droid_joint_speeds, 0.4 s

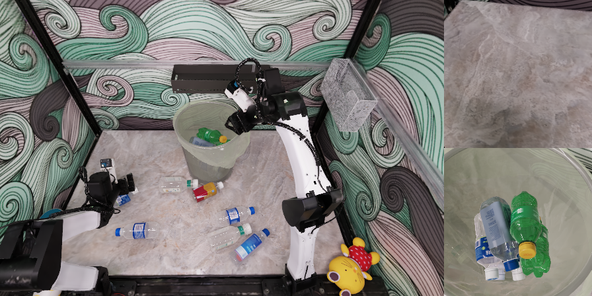R joints 16 114 141 -74 -21 -24, 439 -120 369, 52 52 -68, 73 -69 4, 75. L joints 3 82 26 28 -7 -3, 384 335 112, 88 15 -46, 16 -99 -1, 94. Camera -128 -64 881, 65 -1 -76, -1 -100 1

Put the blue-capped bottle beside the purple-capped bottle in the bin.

[-0.01, -0.02, -0.05, 0.03, 0.00, 0.00, 0.20, 0.00, 0.00, 0.00, 0.00, 0.00, 0.00, 0.00]
